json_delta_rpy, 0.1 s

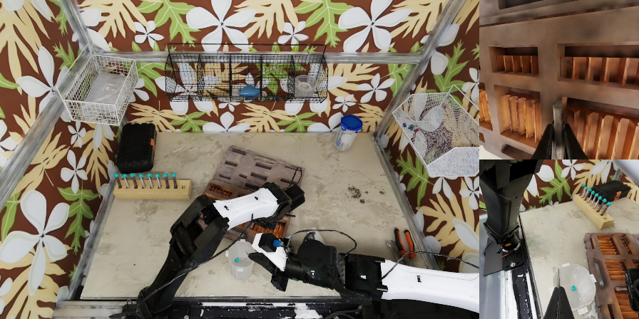R 101 28 228, 33 85 -41, 93 -36 -1, 2. L 300 8 45, 33 26 -91, -32 -88 -36, 10. Camera -116 60 885, 63 0 -78, 0 -100 0

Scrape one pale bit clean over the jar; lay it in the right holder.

{"right": {"grip": 0.00}, "left": {"position": {"x": -0.3, "y": -0.3, "z": 0.1}, "rotation": {"roll": -0.2, "pitch": 0.1, "yaw": 0.1}, "grip": 0.00}}
